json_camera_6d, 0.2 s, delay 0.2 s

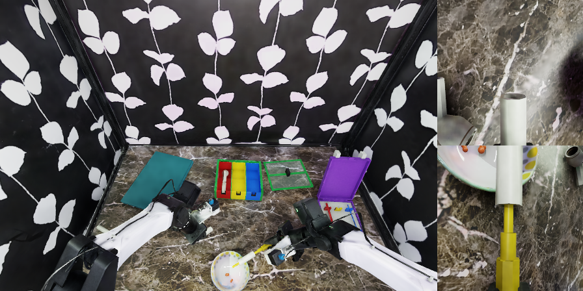R 166 322 712, -67 44 60, -41 -89 19, 14. L -60 308 758, 37 61 70, 61 42 -68, 15. Camera 836, -1 -70 -72
{"right": {"position": [0.166, 0.322, 0.712], "rotation": [-0.618, 0.123, -0.776, -0.412, -0.892, 0.187], "gripper": 0.014}, "left": {"position": [-0.060, 0.308, 0.758], "rotation": [0.707, -0.672, 0.219, 0.605, 0.416, -0.679], "gripper": 0.015}}

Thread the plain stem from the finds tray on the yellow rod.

{"right": {"position": [0.166, 0.322, 0.712], "rotation": [-0.618, 0.123, -0.776, -0.412, -0.892, 0.187], "gripper": 0.000}, "left": {"position": [-0.033, 0.377, 0.646], "rotation": [0.736, -0.646, 0.201, 0.502, 0.322, -0.803], "gripper": 0.000}}
